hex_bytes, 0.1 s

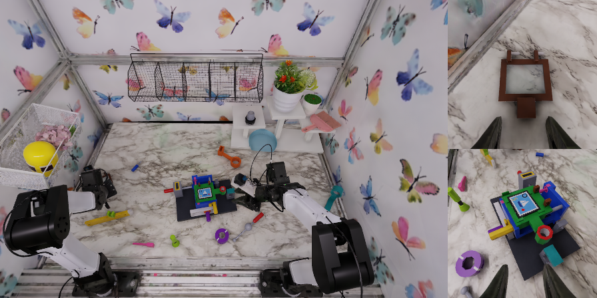R 57 751 390, -79 58 21, 26 0 97, 37. L -504 851 473, -36 72 59, 85 -1 53, 50. Camera 881, 1 77 63, 100 -1 0

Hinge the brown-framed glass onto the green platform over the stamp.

8008008008008008009D57F27FA8168067F080487F
